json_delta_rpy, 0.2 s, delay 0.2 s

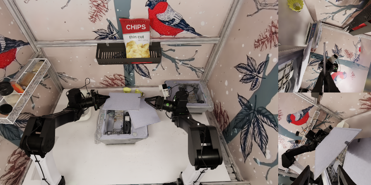R 397 -142 248, 35 94 -4, 44 -20 -88, 45. L 464 96 205, 36 -93 -10, 25 -1 97, 4. Camera -125 -85 900, 67 -1 -74, -3 -100 -1

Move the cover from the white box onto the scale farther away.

{"right": {"position": {"x": 0.3, "y": 0.0, "z": 0.4}, "rotation": {"roll": 0.0, "pitch": 0.1, "yaw": -0.2}}, "left": {"position": {"x": -0.3, "y": 0.2, "z": -0.1}, "rotation": {"roll": 0.2, "pitch": 0.1, "yaw": -0.1}, "grip": 0.00}}
